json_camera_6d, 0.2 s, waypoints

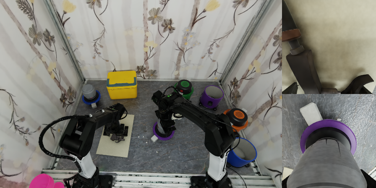R 131 181 880, -2 64 77, 33 73 -60, 98. L -149 259 954, 2 65 76, 100 2 -4, 99. Camera 920, -1 -63 -77
{"right": {"position": [0.131, 0.181, 0.880], "rotation": [0.945, -0.239, 0.223, 0.326, 0.733, -0.597], "gripper": 0.098}, "left": {"position": [-0.149, 0.259, 0.954], "rotation": [0.044, -0.763, 0.645, 0.999, 0.022, -0.043], "gripper": 0.099}}

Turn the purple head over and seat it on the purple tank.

{"right": {"position": [0.141, 0.175, 0.866], "rotation": [0.948, -0.257, 0.190, 0.318, 0.716, -0.621], "gripper": 0.099}, "left": {"position": [-0.150, 0.246, 0.936], "rotation": [0.046, -0.755, 0.655, 0.999, 0.030, -0.035], "gripper": 0.099}}
